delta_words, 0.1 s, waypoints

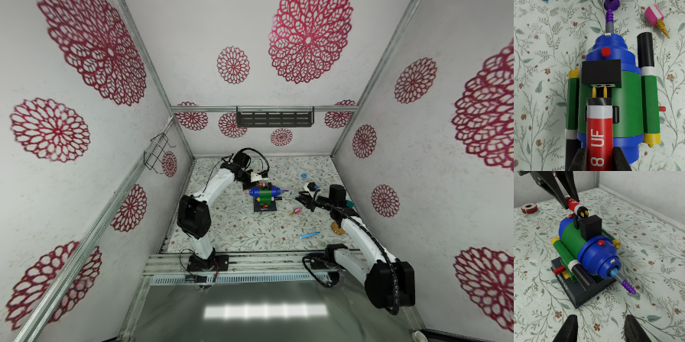R 225 688 409, -78 36 52, 55 0 83, 35. L 0 690 487, 57 80 18, 5 19 -98, 19. Camera 878, 0 76 65, 100 0 0

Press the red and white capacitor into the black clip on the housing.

R down 1 tipaway 0 open 1 L right 1 down 21 away 1 tipnear 1 cw 1 tipleft 1 close 19
